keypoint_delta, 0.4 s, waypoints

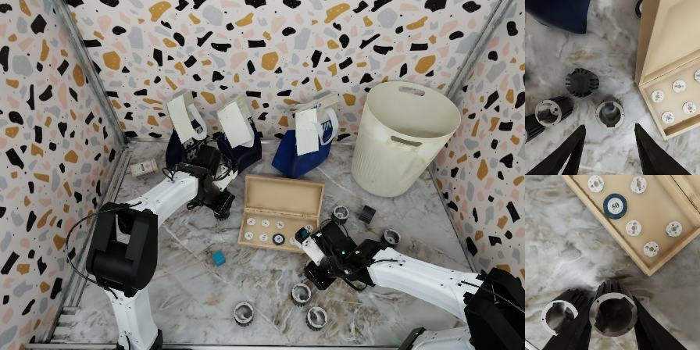R 157 822 334, -26 92 29, 74 0 67, 50. L -117 788 529, 17 92 34, 84 4 -54, 64. Camera 868, 1 78 63, 100 -2 0

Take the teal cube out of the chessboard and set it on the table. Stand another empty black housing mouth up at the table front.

R500499500508500510488500492 L498515506511497499503501504
